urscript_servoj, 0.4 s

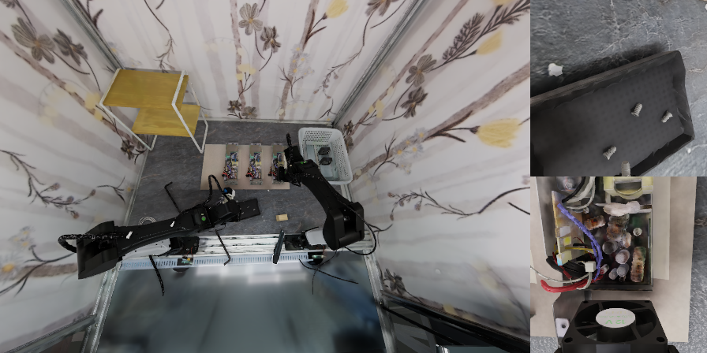R joints 16 89 62 -47 -4 20, 314 -202 90, 24 14 -96, -5 -99 -16, 54. L joints -66 76 38 -19 -4 -68, 140 17 68, 28 -47 -83, -4 -88 48, 5. Camera -5 -37 856, 38 -9 -92, -2 -100 8
servoj([0.2798, 1.5533, 1.0839, -0.8152, -0.0657, 0.3507]) # right
rq_move(111) # right
servoj([-1.1442, 1.3226, 0.6700, -0.3336, -0.0675, -1.1929]) # left
rq_move(242) # left

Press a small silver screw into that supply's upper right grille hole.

servoj([0.2829, 1.5580, 1.0327, -0.7554, -0.0710, 0.3370]) # right
rq_move(139) # right
rq_move(251) # left
